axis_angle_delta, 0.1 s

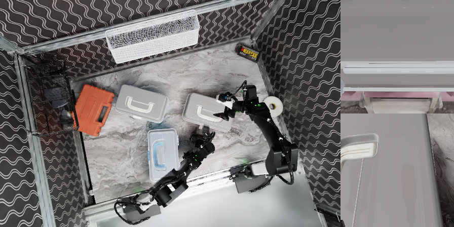R 374 -217 126, 33 69 -64, 85 -52 -12, 92. L 277 -119 13, 70 -42 -58, -52 -85 -1, 65. Camera 212 85 1246, 17 -4 -98, -26 -97 0

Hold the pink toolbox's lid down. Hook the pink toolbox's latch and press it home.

right position: 0.2 0.0 -0.3; rotation: -0.22 -0.89 -0.41 1.0; gripper: 8.7
left position: 1.2 -1.0 0.5; rotation: -0.85 -0.50 -0.17 1.7; gripper: 6.0
